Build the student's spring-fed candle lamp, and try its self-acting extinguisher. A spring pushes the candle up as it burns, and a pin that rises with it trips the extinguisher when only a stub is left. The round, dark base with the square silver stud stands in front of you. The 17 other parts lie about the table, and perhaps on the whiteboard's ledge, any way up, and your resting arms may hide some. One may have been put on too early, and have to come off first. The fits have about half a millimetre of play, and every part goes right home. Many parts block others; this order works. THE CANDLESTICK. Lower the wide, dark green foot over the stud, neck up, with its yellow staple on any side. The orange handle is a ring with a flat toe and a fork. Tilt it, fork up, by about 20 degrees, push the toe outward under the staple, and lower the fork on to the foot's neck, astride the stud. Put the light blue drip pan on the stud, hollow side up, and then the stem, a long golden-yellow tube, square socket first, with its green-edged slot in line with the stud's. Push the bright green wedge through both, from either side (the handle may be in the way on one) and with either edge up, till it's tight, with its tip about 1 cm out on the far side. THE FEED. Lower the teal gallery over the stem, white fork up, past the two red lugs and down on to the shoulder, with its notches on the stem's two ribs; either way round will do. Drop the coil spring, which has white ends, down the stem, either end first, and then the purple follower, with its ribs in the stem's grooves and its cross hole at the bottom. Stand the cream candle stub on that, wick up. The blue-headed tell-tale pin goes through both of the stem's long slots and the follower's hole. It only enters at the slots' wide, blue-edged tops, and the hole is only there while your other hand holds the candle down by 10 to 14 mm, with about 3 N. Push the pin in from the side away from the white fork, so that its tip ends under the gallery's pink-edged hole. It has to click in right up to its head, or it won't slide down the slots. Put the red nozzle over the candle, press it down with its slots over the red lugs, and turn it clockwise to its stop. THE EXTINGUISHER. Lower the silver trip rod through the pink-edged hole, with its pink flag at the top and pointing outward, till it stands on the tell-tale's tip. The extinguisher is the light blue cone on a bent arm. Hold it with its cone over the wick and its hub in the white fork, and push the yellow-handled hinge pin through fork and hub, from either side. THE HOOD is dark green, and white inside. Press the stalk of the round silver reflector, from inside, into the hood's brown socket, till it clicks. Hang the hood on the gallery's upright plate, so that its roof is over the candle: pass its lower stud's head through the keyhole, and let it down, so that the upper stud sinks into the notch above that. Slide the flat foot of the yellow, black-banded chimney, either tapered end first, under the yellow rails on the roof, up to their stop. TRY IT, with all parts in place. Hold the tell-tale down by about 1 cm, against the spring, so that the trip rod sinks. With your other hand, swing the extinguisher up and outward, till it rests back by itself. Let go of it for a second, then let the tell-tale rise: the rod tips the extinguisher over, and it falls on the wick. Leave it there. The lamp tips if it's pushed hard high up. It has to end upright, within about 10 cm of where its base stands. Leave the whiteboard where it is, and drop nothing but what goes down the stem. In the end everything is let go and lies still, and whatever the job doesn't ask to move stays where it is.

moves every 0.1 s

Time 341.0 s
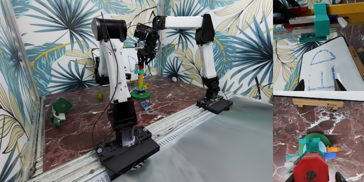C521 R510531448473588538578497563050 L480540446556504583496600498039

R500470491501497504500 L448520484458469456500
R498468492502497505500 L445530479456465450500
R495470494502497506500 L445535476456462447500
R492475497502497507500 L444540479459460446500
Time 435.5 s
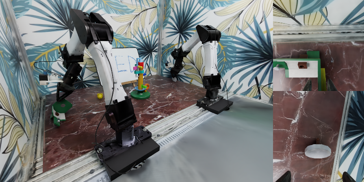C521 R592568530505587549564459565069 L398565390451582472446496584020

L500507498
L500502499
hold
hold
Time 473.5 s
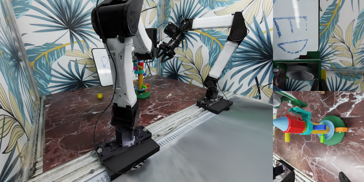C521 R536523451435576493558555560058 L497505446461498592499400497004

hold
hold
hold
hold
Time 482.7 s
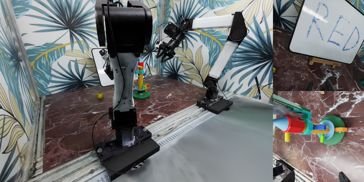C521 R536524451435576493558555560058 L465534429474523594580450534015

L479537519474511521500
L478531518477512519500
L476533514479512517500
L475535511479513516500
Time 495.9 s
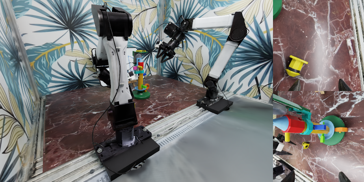C521 R536524451435576493558555560058 L493565398569572509554458427050

L491505499464463506500
L491504501466462507500
L490504504468461508500
L488503507469461509500
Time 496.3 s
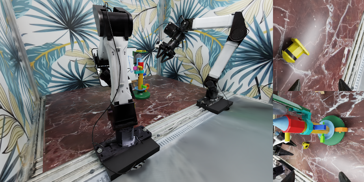C521 R536524451435576493558555560058 L494567398565576505573439469050

L487502509471460510500
L486501511473459511500
L485501514475458511500
L485500516476458512500
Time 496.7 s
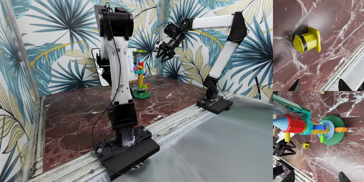C521 R536524451435576493558555560058 L493569398561579503578439512050

L484499517478457512500
L484498518478457513500
L484498517479456513500
L483498518480455513500
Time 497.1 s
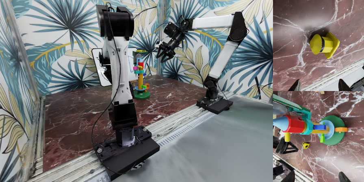C521 R536524451435576493558555560058 L492571401554584502566456561050

L483498518482454513500
L483497518482454513500
L483496519484453513500
L483495520485453513500
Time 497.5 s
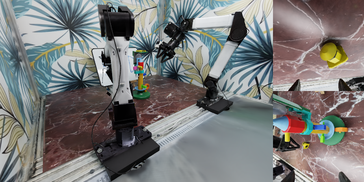C521 R536524451435576493558555560058 L490572403547588503536478591050

L483495519486452513500
L483494520487452513500
L484493519490457513500
L484493519493463512500
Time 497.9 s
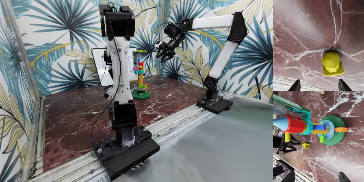C521 R536524451435576493558555560058 L489573404540591504501496600050

L485492517497472511500
L486492516500480510500
L486492515502487509500
L487491514504492508500
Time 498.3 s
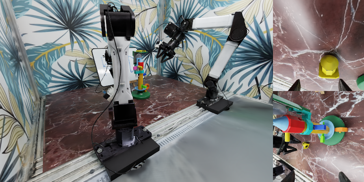C521 R536524451435576493558555560058 L489574405537593504480503598050

L487491514505495508500
L487492513505497508500
L487492513506498508500
L489492511505499507500
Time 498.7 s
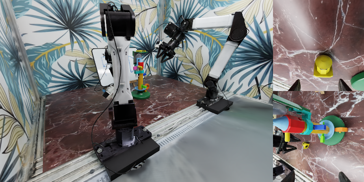C521 R536524451435576493558555560058 L487572407533594507477500597050

L493495507504499504500
L496499503
hold
hold
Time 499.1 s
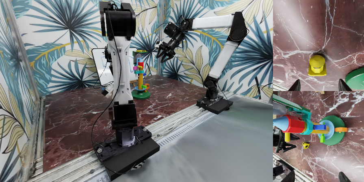C521 R536524451435576493558555560058 L485571409530595510476497597050

hold
L501501498
L501501498
L502503499
L502506499
L503510500
L504515500
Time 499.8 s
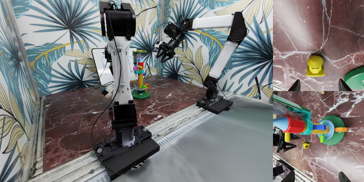C521 R536524451435576493558555560058 L485571409529595512476495597050

L505519500499500500500
L506522500
L507524500
L505523500
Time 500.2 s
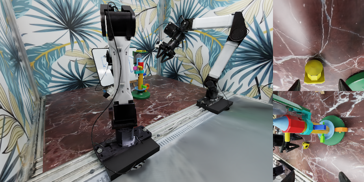C521 R536524451435576493558555560058 L487575410529595513476494597050

L504519499
L503517498
L504516497
L505518495
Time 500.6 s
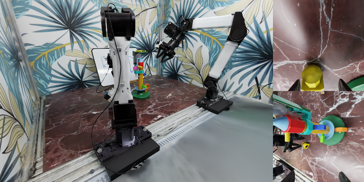C521 R536524451435576493558555560058 L487578411529595514476493597050

L504516495497500499500
L504516493496500499500
L504515493495500499500
L504514492495501499500
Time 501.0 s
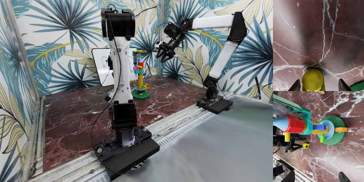C521 R536524451435576493558555560058 L488580411529595513476494597050

L504512492496501499500
L503510493496500499500
L503509493496500499500
L503508494497500499500
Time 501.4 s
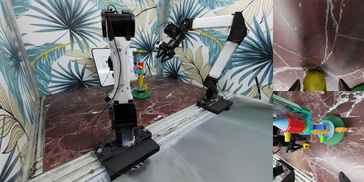C521 R536524451435576493558555560058 L488581410529595512476495597050

L503508494497500499500
L502508494497500499500
L501505496
L501502499
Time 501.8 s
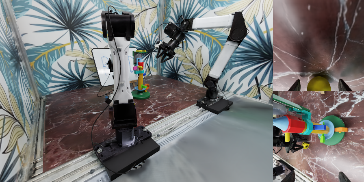C521 R536524451435576493558555560058 L488583409530595510476497597050

hold
hold
hold
L500500500500500500460
L500500500500500500460
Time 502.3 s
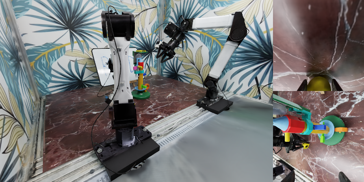C521 R536524451435576493558555560058 L489583409530595510476498597030

L500500500500500500469
L500500500500500500473
L500500500500500500473
L500500500500500500473
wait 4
R496499496501502501500 L500496499
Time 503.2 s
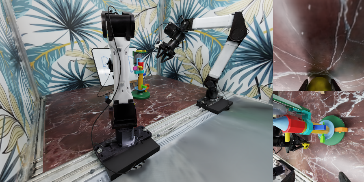C521 R536524451435576493558555560058 L489583409530595510476497597028

R493498491502503502500 L500493499499500500490
R486494479503507508500 L500483497499501500490
R481489471504510512500 L501473495498502500490
R481484465501512517500 L501455495501506499490
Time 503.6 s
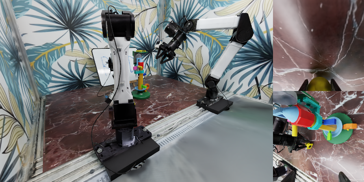C521 R533523441432573495556557560058 L489581407530595507477501597028

R480478466499515520500 L502440495504510498490
R485482476498514517500 L503426490509515497490
R488485485497512514500 L505419484511519496490
R490490499498510510500 L508416477514522496490
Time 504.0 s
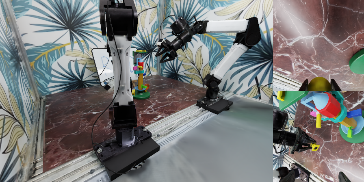C521 R531520430422563497551565556058 L489563408531594512487492599028

R493494505499508506500 L508415473516523496490
R494495505500505504500 L509418476522526498490
R495496503501503503500 L510420482527528499490
R496497502501502503500 L512424496534533502490
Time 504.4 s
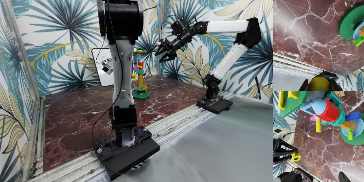C521 R530519431420561501552568551058 L491538403535590524509471595028

R496497502501501502500 L513426509540537504490
R497498502 L515428521545542507490
R498498501 L516429529549545510490
L517427531553546513490
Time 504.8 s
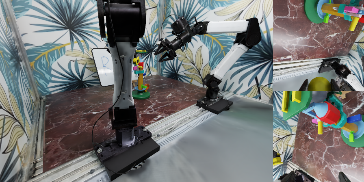C521 R529518431419559502552569551058 L496515408544578543545439565028

L518425532556546516490
L519423530558545519490
L520421528560544521490
L519419530563541524490
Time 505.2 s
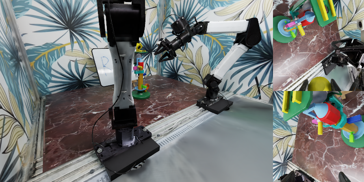C521 R529518431419559503552569551058 L500499415553564556569429516028

L519418533566539526490
L519429542568534527490
L519440550569531528490
L524470553562527525490
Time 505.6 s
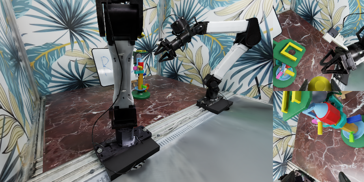C521 R529518431419559502552569551058 L505483425561543566578454458028

L527496554554524523490
L527514542542520518490
L525515532536517514490
L517503518529512510490
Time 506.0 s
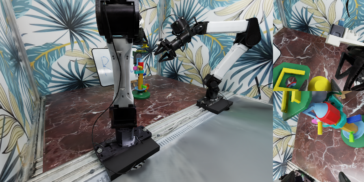C521 R529518431419559502552568551058 L514497439569534564571485431028

L512495510523509506490
L506488506519506504490
L503489504516505503490
L502491503513505502490
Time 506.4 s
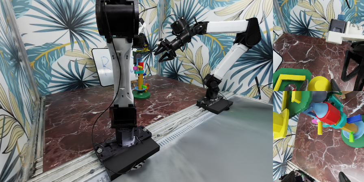C521 R529518431419559502552568551058 L516500440570531564569493428028

L502494502511504501490
L501493502510504501490
L501493501509503501490
L501490501508503501490
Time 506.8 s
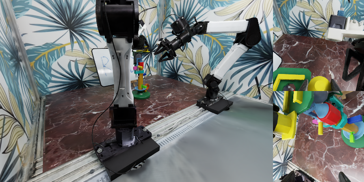C521 R529518431419559502552569551058 L516502440571530564568495427028

L501490501508503501490
L501490501507503501490
L501490501507503501490
L501490501507503501490
L501489501507503501490
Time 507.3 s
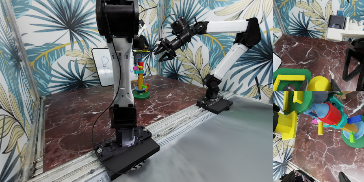C521 R529518431419559502552569551058 L516502441572529563567496426028

L501490500507502501490
L501490500506502501490
L500492500505501500490
L500494499
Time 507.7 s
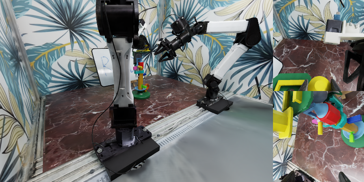C521 R529518431419559502552568551058 L517500441573526563565500424028

L500496499
L499498499
hold
hold
hold
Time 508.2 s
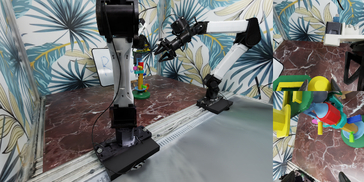C521 R529518431419559502552568551058 L517500441573526563565501424028

hold
L499499499
L499498499
L499498499
hold
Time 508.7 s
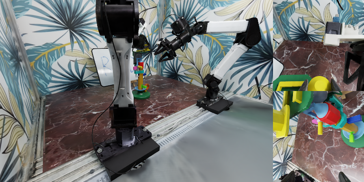C521 R529518431419559502552568551058 L517500441573525563565501424028

hold
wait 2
L499502501497500498490
L499502502496500496490
L498503503495500495490
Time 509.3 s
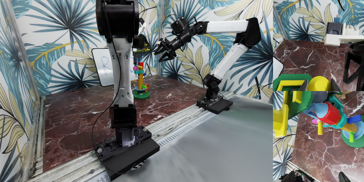C521 R529518431419559502552568551058 L516499441573525564566499425028

L499505505494500495490
L500506505496500496490
L500507505497500498490
L500508505
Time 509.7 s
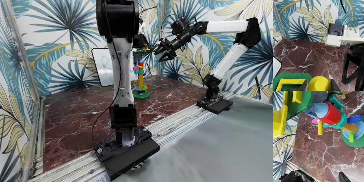C521 R529518431419559502552568551058 L516499441573525563566495425028

L500509505
L500509505
L500509505
L501509505
L501509505
L501508505
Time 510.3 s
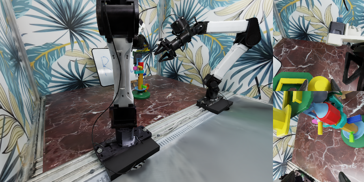C521 R529518431419559502552568551058 L516501441573525563566494426028

L501506503
L501502501
hold
hold
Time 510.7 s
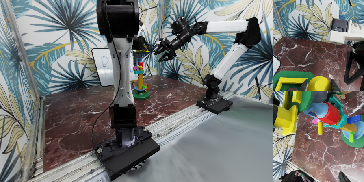C521 R529518431419559502552568551058 L516502442573525563566493425028

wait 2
L500500500
L500501501500501499490
L499502501501501500490
L498503503
L496503504502500502490
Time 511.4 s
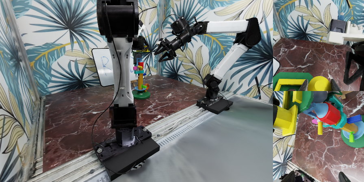C521 R529518431419559502552568551058 L516502442574524562565493425028

L495502505503500502490
L494501505503500503490
L494501505503499503490
L495501504503499503490
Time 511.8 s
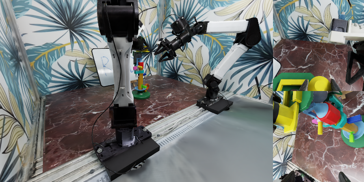C521 R529518431419559502552568551058 L515502443575524562565495424028

L495501504502499503490
L495501504502499502490
L495501504
L495501504
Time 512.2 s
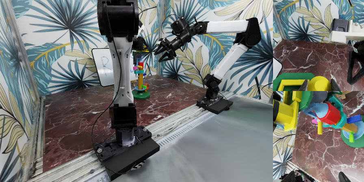C521 R529518431419559502552568551058 L515502443574523563565497424028

L497501503
L498502502
L498502502
L498502501
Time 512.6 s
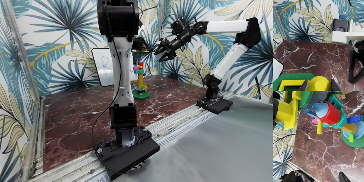C521 R529518431419559502552568551058 L515502443574523563565498424028

L498502501
L498502501
L499502501
L499502501
L499502500
L499502500
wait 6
L499500500497500498490
L499499500495500496490
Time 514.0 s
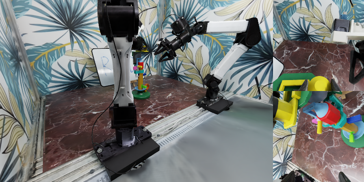C521 R529518431419559502552568551058 L514502444574524563565498424028

L499499500495500496490
L499499500497500497490
L499500501
L498500502
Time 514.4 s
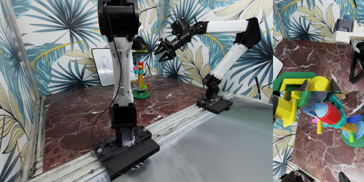C521 R529518431419559502552568551058 L513502444574524563566494425028

L498500504
L498499504
L499500503
hold
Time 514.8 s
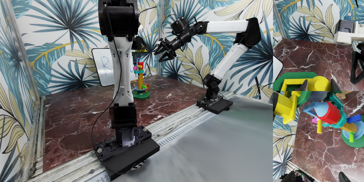C521 R529518431419559502552568551058 L513501445575524562565494424028

hold
hold
L499500501500500499514
L500500501500500500508
L500500501500500500506
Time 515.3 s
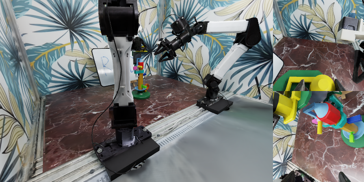C521 R529518431419559502552568551058 L512503446574525563566492425037

L502495499
L503493497
L503493497
L503493498
L501493499
L500493501
L497493504
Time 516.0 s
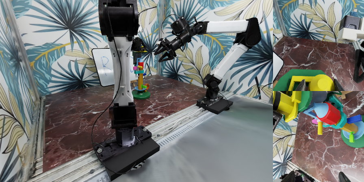C521 R529518431419559502552568551058 L512503446574525563566492426036

L494494507502501499500
L491496510
L491499510
L494499507500501499500
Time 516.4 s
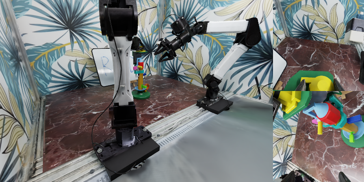C521 R529518431419559502552568551058 L509503449573525564567492426036

L496498505
L496497505
L495497507
L496499505
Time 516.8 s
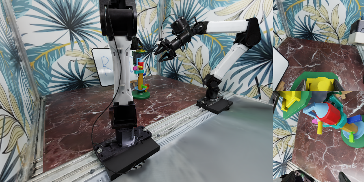C521 R529518431419559502552568551058 L507502451573524564567492427036

L496500504
L496499504
L497498503
L498499502
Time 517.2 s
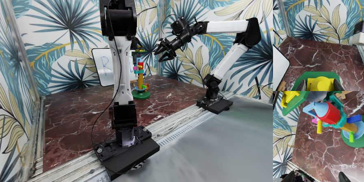C521 R529518431419559502552568551058 L506502452573524564568491427036

hold
hold
L499500501
L499499502
